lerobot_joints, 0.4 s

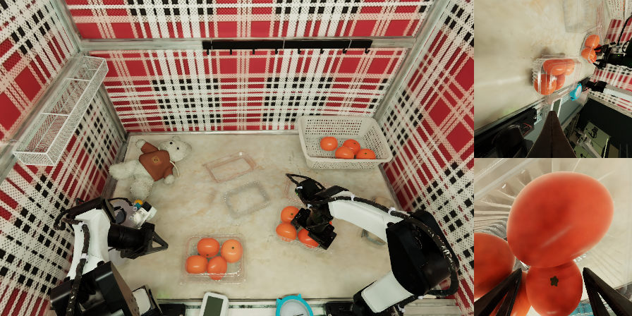R joints 25 92 53 -51 0 68, 232 -194 42, 0 0 -100, -68 -73 0, 89. L joints 28 72 51 -88 40 29, 158 267 154, 7 -69 -72, 8 -72 69, 0. Camera -120 55 890, 64 0 -77, -1 -100 0
{"right_j1.pos": 25.4, "right_j2.pos": 91.8, "right_j3.pos": 53.1, "right_j4.pos": -51.3, "right_j5.pos": -0.1, "right_j6.pos": 68.4, "right_grip.pos": 95, "left_j1.pos": 28.3, "left_j2.pos": 72.0, "left_j3.pos": 50.8, "left_j4.pos": -88.2, "left_j5.pos": 40.0, "left_j6.pos": 28.8, "left_grip.pos": 0}

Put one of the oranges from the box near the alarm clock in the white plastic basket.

{"right_j1.pos": 25.7, "right_j2.pos": 92.2, "right_j3.pos": 53.1, "right_j4.pos": -50.9, "right_j5.pos": -0.1, "right_j6.pos": 68.4, "right_grip.pos": 44, "left_j1.pos": 28.3, "left_j2.pos": 72.0, "left_j3.pos": 50.8, "left_j4.pos": -88.2, "left_j5.pos": 40.0, "left_j6.pos": 28.8, "left_grip.pos": 0}
